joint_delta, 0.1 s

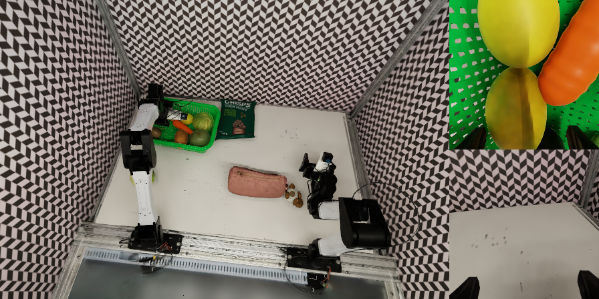R joints 2 89 15 66 7 3, 380 -310 117, 98 -9 -17, -9 -100 -2, 82. L joints 8 133 113 -39 6 102, 572 373 64, 51 -4 -86, -86 8 -51, 70. Camera -129 42 978, 51 3 -86, 10 -99 2

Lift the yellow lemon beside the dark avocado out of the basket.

R500500500500500500499 L498533532506502493501
